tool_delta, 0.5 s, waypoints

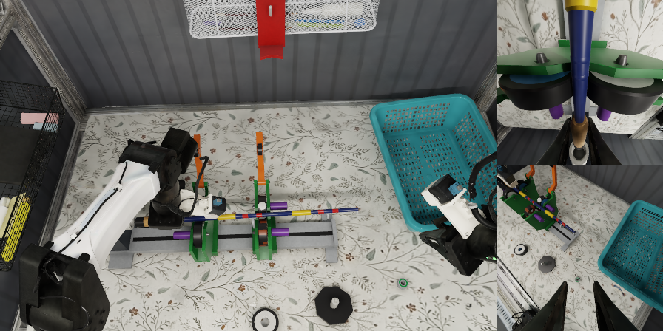R 276 676 272, -43 75 50, 76 0 66, 36. L -224 791 362, -14 99 4, 1 4 -100, 21. Camera 924, -6 85 53, 100 7 0

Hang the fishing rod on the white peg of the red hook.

R500500500500500500501 L489486429509498497479
